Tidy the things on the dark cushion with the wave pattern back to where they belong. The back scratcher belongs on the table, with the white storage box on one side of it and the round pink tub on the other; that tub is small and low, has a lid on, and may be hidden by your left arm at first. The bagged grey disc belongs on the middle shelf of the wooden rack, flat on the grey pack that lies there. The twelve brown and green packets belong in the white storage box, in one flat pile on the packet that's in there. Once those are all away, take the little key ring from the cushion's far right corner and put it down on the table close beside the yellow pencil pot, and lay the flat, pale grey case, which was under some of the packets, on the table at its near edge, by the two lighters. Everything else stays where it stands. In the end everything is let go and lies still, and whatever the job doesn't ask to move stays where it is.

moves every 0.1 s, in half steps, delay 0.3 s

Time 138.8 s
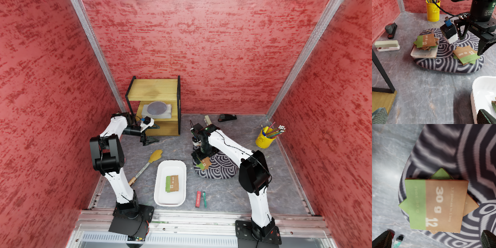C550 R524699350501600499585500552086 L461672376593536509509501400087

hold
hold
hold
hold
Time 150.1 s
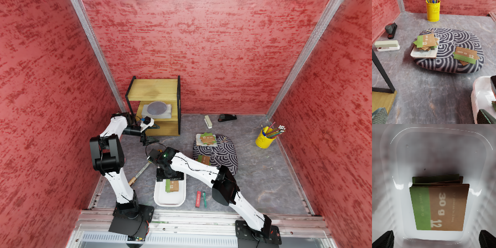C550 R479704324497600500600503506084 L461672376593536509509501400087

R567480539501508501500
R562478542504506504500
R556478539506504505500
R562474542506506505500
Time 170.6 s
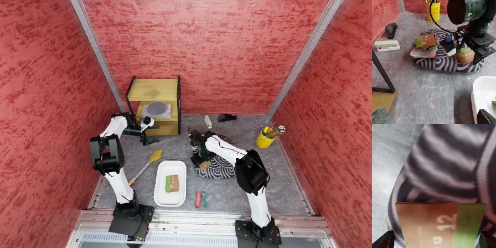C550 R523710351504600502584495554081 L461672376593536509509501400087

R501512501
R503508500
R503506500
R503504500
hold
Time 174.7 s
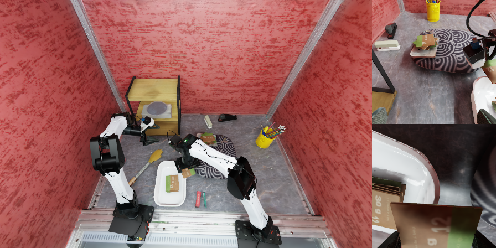C550 R498700334498600496594503534066 L461672376593536509509501400087

R442486481510532498490
R445492478510534498490
R458492490510528498490
R479512500510522495490
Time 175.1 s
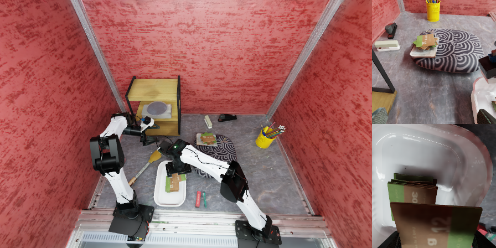C550 R487700328496600496597505522066 L461672376593536509509501400087

R495524514511516494490
R500530521512512492490
R504532525512508492490
R504530528514504494490
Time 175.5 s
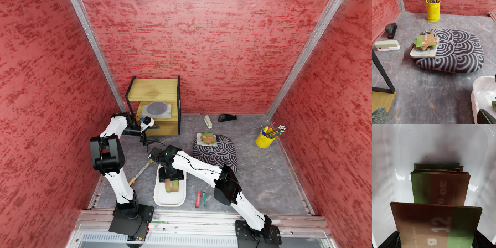C550 R479702321495600493599505511066 L461672376593536509509501400087

R506522529515502495490
R503514530515502498490
R503512530515502498490
R503512530514502496490
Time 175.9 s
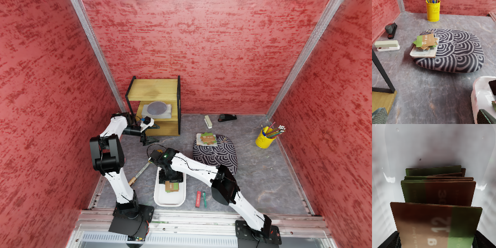C550 R479708321498600492600503508066 L461672376593536509509501400087

R503510530515502495490
R503510530515502495490
R504506528515502495490
R506502527514500496490
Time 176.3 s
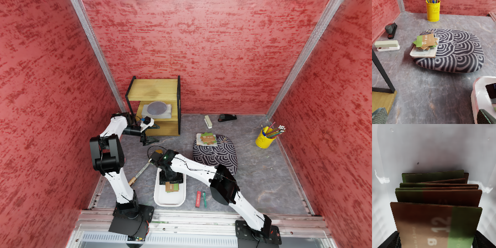C550 R479712321498600492600503508066 L461672376593536509509501400087

R509502526515500495490
R509502526514500494490
R509500526514500494490
R509500526514500494490
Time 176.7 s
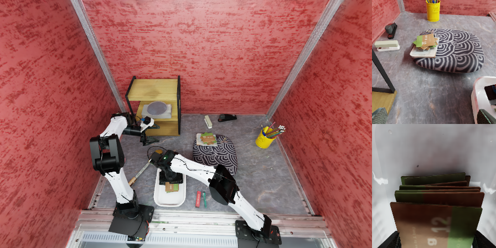C550 R478713321498600492600503507066 L461672376593536509509501400087

R506498527514500496490
R504498522511500497490
R504498520511500497490
R504498514507500498490
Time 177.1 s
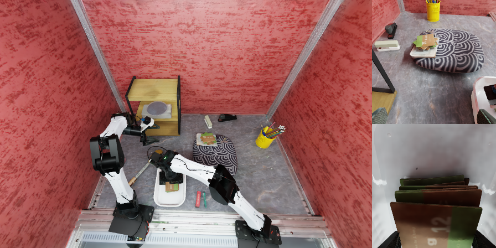C550 R479713322498600493600502507066 L461672376593536509509501400087

R502498507
hold
hold
hold
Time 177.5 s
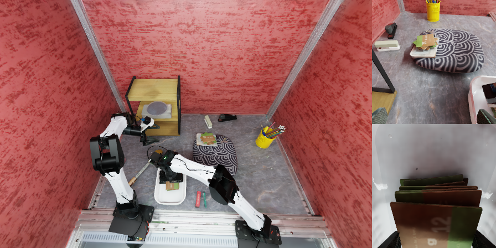C550 R479713324500600497600500507066 L461672376593536509509501400087

hold
R499492499
R499488499
R499488504
R500490508
R503494511
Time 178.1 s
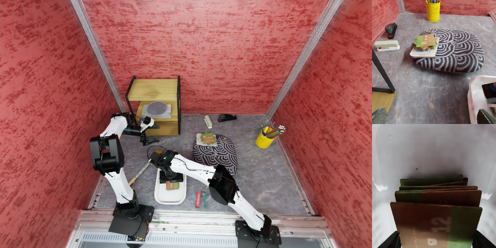C550 R479713324500600498600500507066 L461672376593536509509501400087

R508496509
R506494505
R504494501
R504492498
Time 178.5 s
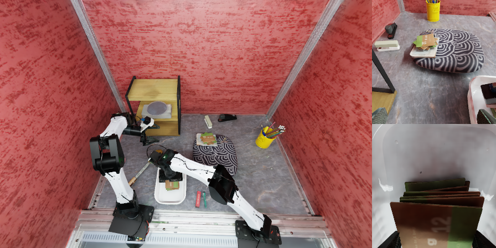C550 R478713326499600498600501507066 L461672376593536509509501400087

R504494498
R504494498
R504494498
R503494500
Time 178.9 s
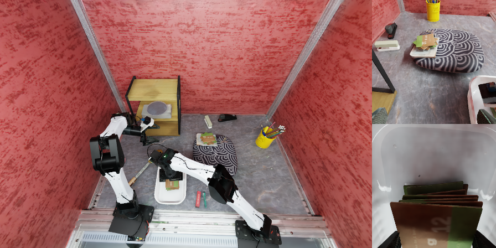C550 R479713326499600498600501507066 L461672376593536509509501400087

R501494499
R499494499
R497496497
R497496497
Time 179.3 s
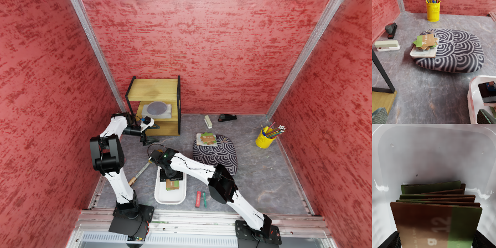C550 R479713326500600498600500507066 L461672376593536509509501400087

R497496497
R497496497
R497496497
R499496499
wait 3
R499498501501500501514
R499498501501500501514
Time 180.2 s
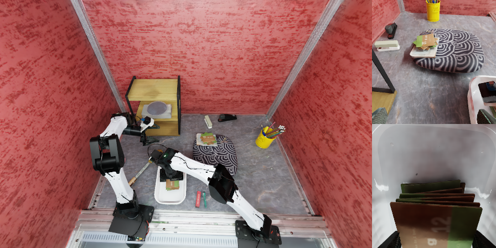C550 R479712326500600497600500507066 L461672376593536509509501400087

R499498501501500501510
hold
hold
hold
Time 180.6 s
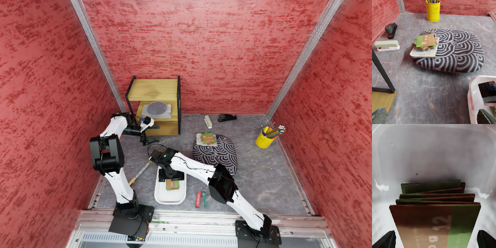C550 R479712326500600497600500507078 L461672376593536509509501400087

R501470499503500503500
R501442499
R506420502506500505500
R509404508506500508500
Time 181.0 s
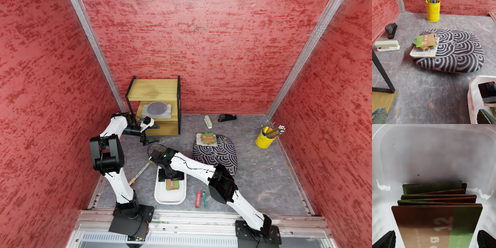C550 R479712326500600497600501507078 L461672376593536509509501400087

R531420525509498505508
R551438545509498502508
R548464543507498498505
R557482551507496495500
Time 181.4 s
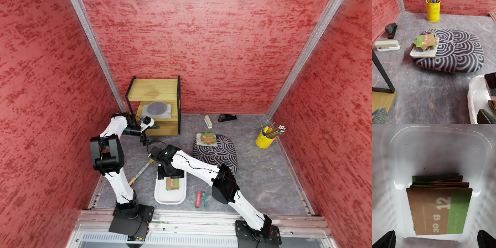C550 R479703326496600500600504508080 L461672376593536509509501400087

R558492552508492494500
R554494548510492495500
R553486558513492498500
R555480568514492502500
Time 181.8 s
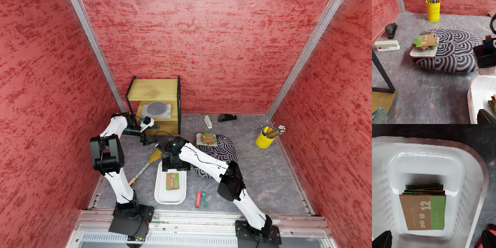C550 R486697334495600502600505507086 L461672376593536509509501400087

R549482562513492501500
R552484565514492499500
R553486566514490499500
R547488555513490498500
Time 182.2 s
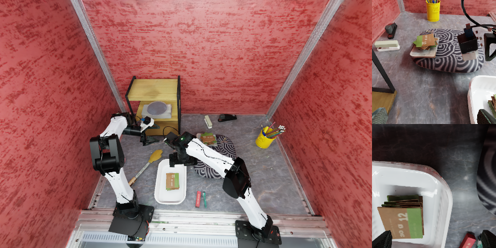C550 R495696341496600504600504509086 L461672376593536509509501400087

R552484562513490498500
R553482566514490499500
R549484560513490501500
R553482564514492499500
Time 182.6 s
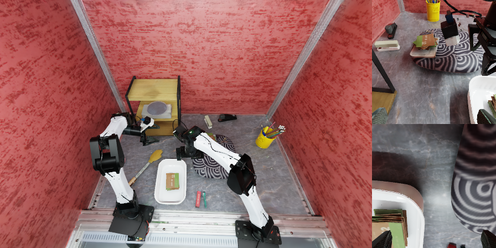C550 R504695351496600508599503511086 L461672376593536509509501400087

R555480565514492499500
R547482558513492498500
R550482564514490499500
R551478569514490499500
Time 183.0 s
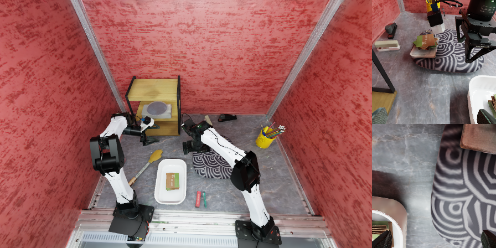C550 R512694360495599512599503513086 L461672376593536509509501400087

R543478566516490501500
R542480567514492499500
R540492557510492498500
R534496555510492498500
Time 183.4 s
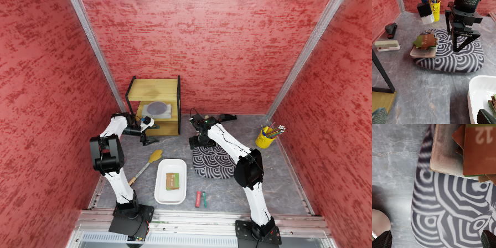C550 R521692368495599516599502516086 L461672376593536509509501400087

R532510548505492497500
R526522540502494494500
R519528536501494496500
R515528532501494496500
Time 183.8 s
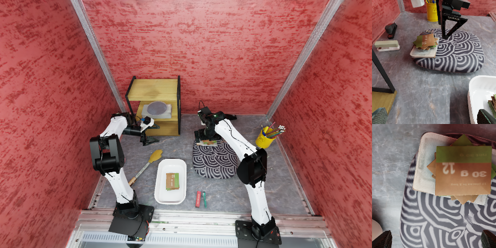C550 R528687376493597522598503518086 L461672376593536509509501400087

R512524532
R510522531
R509522532
R510524528501498499500
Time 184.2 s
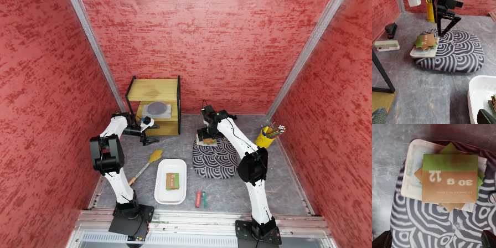C550 R532688379494597523598501520086 L461672376593536509509501400087

R509524526
R505524521
R501524517
R497524516
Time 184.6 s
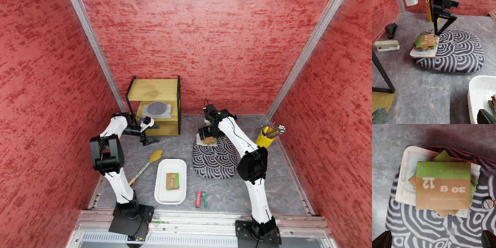C550 R534688382494597524598501521086 L461672376593536509509501400087

R497524516
R497524516
R497524516
R498520511
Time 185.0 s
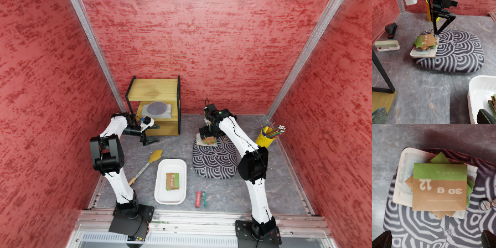C550 R534688382494597524598500521086 L461672376593536509509501400087

R499510507
R500498506
R500496503
R499496501
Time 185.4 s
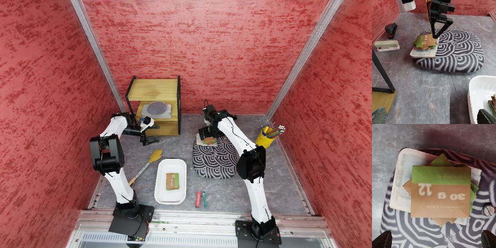C550 R534691384495597523598500521086 L461672376593536509509501400087

hold
hold
hold
hold
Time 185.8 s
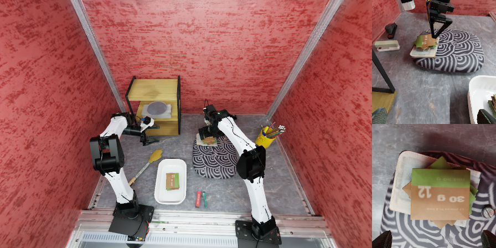C550 R534691384495597524598500521086 L461672376593536509509501400087

hold
R499514516501502501500
R499526531
R499528534501504501500
R500530533
R500526527500504503500
R499520526
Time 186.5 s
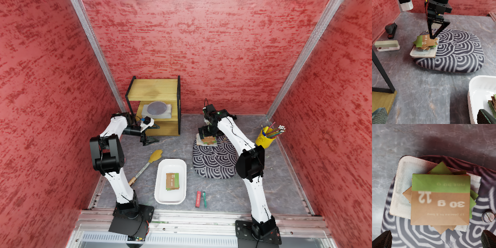C550 R534692387494597525598500521086 L461672376593536509509501400087

R499514516
R499516510
R499516507
R499518507
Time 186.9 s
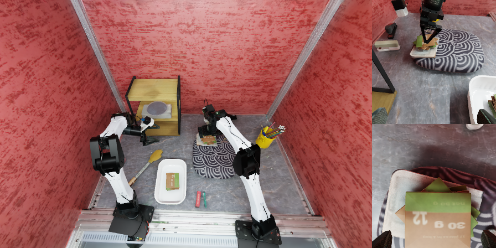C550 R534697391495597525598500519086 L461672376593536509509501400087

R498524506
R499530504
R500532503
R501530501
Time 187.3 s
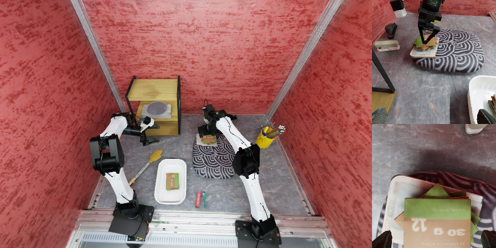C550 R534697393494596527598501519086 L461672376593536509509501400087

R501524499
R501520499
R503518497
R503518497
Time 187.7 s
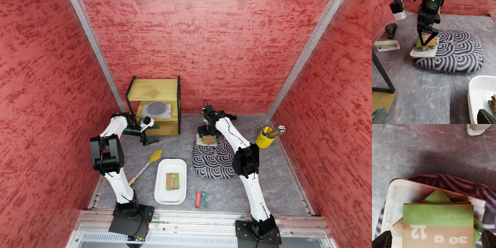C550 R533699394494596527598501519086 L461672376593536509509501400087

R503518497
R504516496
R501512496
R500506497
hold
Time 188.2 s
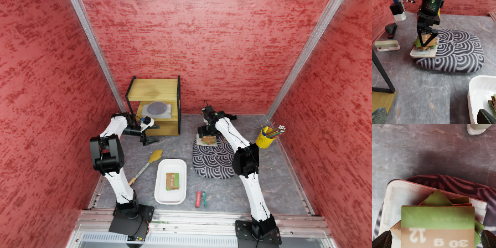C550 R534700394494596526598501519086 L461672376593536509509501400087

hold
hold
hold
R500498500500502500481
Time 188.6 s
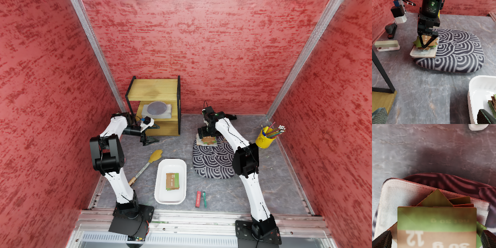C550 R534702393494597525598501519086 L461672376593536509509501400087

R500498500500502500481
R500498500500502500489
R500498500500500500492
R500498500500500500492
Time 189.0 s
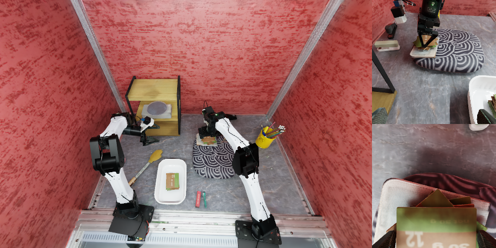C550 R534702393494597525598501519077 L461672376593536509509501400087

R500498500500500500492
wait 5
R494472495503498500490
R489448488504496501490
R474450466506482502490
R460460446506468502490
R443468425506454502490
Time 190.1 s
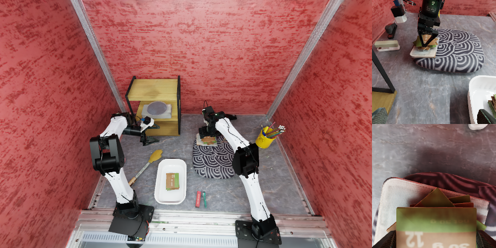C550 R534701393494597525598501518076 L461672376593536509509501400087

R429458429513446506490
R441454455515458508490
R444460458516456509490
R444466455515454510490
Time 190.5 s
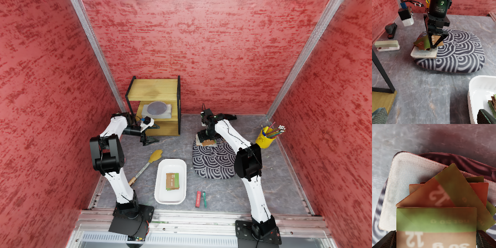C550 R530701384493598521595501530076 L461672376593536509509501400087

R459470458512462508490
R451464453513458509490
R440462447515452510490
R452466455512460508490
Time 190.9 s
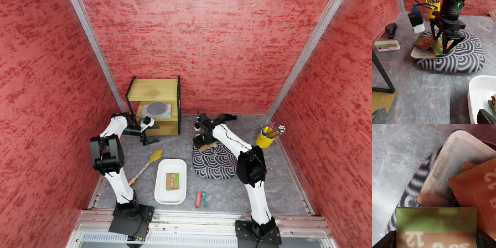C550 R523700375487597520588502548075 L461672376593536509509501400087

R446466449512456508490
R444468445513454509490
R459472453510462509490
R451468443510458509490
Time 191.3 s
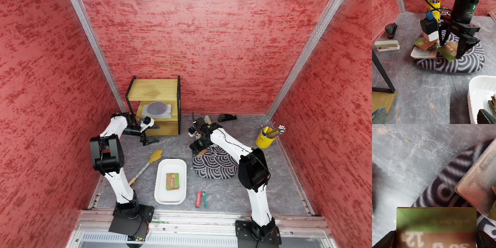C550 R516700368481597518577503564075 L461672376593536509509501400087

R444466442512454511490
R458470451510462509490
R450470442510456509490
R448472438509454511490
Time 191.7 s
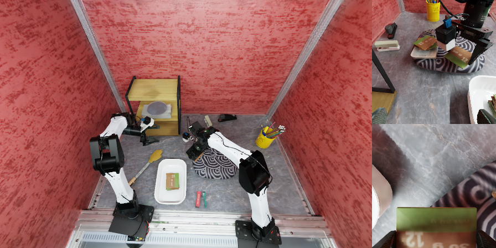C550 R510700360477596515564503577075 L461672376593536509509501400087

R459472450508462509490
R453472442508456509490
R450472436509454511490
R460472446508462509490
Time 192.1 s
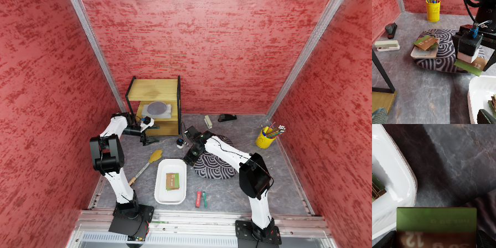C550 R503700352474596511549503587075 L461672376593536509509501400087

R455472436508458509490
R452472436508454512490
R462474447506462511490
R461474444506462511490
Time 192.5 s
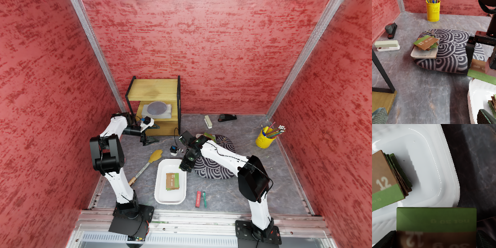C550 R497701344471595507532503595075 L461672376593536509509501400087

R465472450506464511490
R466474451506466511490
R468474452505468510490
R480474466505476510490
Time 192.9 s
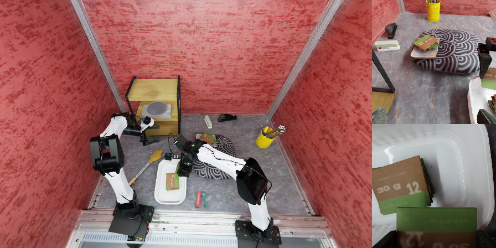C550 R491701336469595502515503599075 L461672376593536509509501400087

R483482474503482508490
R489488479503484508490
R487492478503486508490
R486496477502486507490
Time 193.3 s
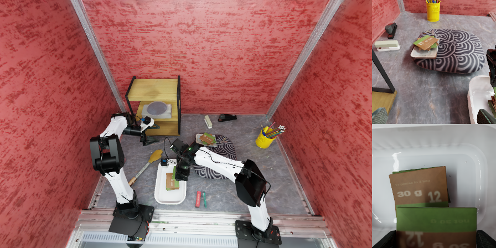C550 R487700331467595499503502600075 L461672376593536509509501400087

R486498477502486507490
R486498477502486507490
R487502478502486507490
R490500481500488506490
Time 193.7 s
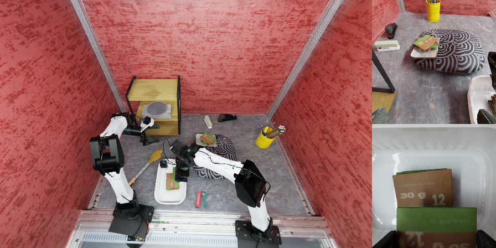C550 R486701330467594499499501600075 L461672376593536509509501400087

R493496483500490506490
R494494486500492506490
R494494486500492506490
R495494485500494506490
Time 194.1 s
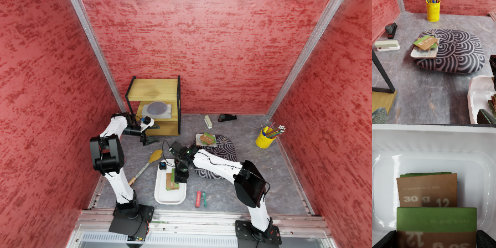C550 R485702329466594498496500600075 L461672376593536509509501400087

R495494485499494504490
R496492486500494503490
R495486493502496504490
R497486497
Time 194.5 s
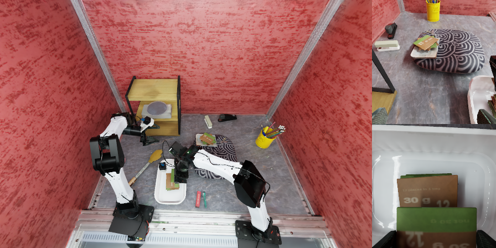C550 R485703328466594498495501600075 L461672376593536509509501400087

R500486500
R501488501
R501494501
hold
